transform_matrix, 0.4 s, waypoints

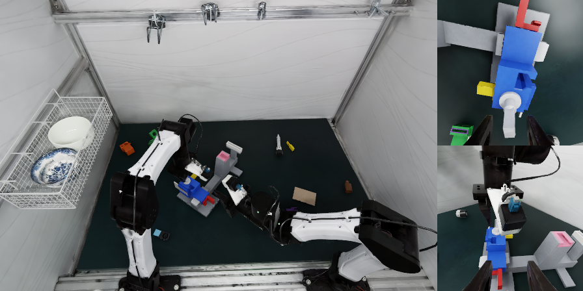R 257 62 189, 71 69 -16, 71 -70 10, 38. L 347 194 139, 0 -1 -100, -89 46 0, 40. Camera -129 82 875, 64 -2 -77, -4 -100 -1
right matrix: 0.042 0.705 0.708 0.257 0.182 -0.702 0.688 0.062 0.982 0.100 -0.158 0.189; gripper: 0.038
left matrix: -0.457 -0.889 -0.003 0.347 -0.889 0.457 -0.014 0.194 0.014 -0.004 -1.000 0.139; gripper: 0.040

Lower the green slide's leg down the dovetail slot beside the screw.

right matrix: 0.042 0.705 0.708 0.257 0.182 -0.702 0.688 0.062 0.982 0.100 -0.158 0.190; gripper: 0.039
left matrix: -0.452 -0.892 0.006 0.348 -0.892 0.452 -0.017 0.196 0.012 -0.013 -1.000 0.160; gripper: 0.041
